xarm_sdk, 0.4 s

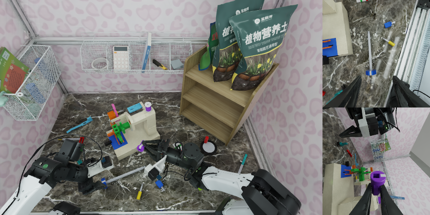R 226 10 237, 36 93 7, 14 -13 98, 18. L 136 184 141, 15 -48 -86, -94 -33 2, 64. Camera -122 -55 879, 64 0 -77, -1 -100 -1
right.set_servo_cartesian([225.7, 10.0, 237.0, 86.1, -10.2, 159.6])
right.set_gripper_position(165)
left.set_servo_cartesian([135.7, 184.3, 141.2, 178.7, -30.5, -70.1])
left.set_gripper_position(581)

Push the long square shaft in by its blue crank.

right.set_servo_cartesian([226.3, 6.4, 224.6, 87.9, -11.4, 158.7])
right.set_gripper_position(0)
left.set_servo_cartesian([145.4, 214.5, 96.6, 181.8, -26.8, -69.7])
left.set_gripper_position(577)
